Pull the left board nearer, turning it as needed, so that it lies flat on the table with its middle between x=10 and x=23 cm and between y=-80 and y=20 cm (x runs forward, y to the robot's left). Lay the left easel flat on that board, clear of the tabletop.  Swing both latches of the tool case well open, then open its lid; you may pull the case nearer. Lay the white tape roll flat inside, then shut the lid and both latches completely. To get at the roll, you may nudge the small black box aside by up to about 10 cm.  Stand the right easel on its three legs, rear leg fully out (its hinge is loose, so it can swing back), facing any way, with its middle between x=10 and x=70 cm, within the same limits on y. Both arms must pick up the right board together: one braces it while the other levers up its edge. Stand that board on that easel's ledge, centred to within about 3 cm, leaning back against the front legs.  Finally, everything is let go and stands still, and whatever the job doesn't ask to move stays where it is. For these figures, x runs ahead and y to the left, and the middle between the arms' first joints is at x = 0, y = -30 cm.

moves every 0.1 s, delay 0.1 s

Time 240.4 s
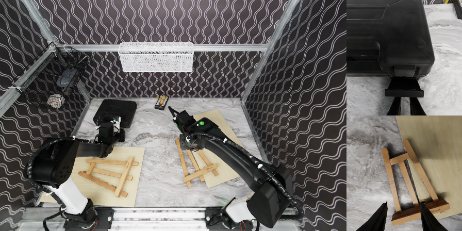C551 R516657338504594534600497496047 L418689380507558581600500491014

R498508521513546497500 L500479512
R498512521513546497500 L499480510
R499519521514546496500 L499476503504500499500
R499523519514545496500 L498470497504500499500
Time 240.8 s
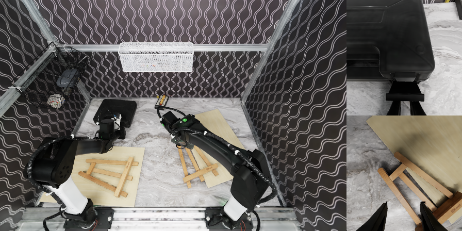C551 R512662345521591537590497456047 L418688382507561579600500491014

R499528518514545496500 L499471497504500499500
R499529518514545495500 L499474499504500499500
R499531517515544495500 L499481501504500499500
R500531515514544494500 L499484502504500499500
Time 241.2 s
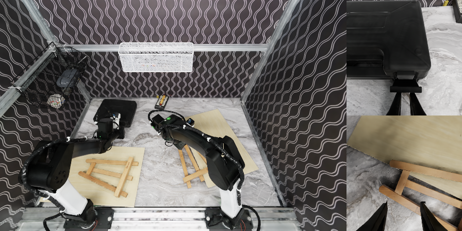C551 R509673351538587532563501423047 L418685381507560579600500491014

R504519507511531494500 L500484508504500499500
R508506501508519494500 L500485515504500499500
R512495496505509494500 L501486521504500499500
R510493497503504494500 L502486527504500499500
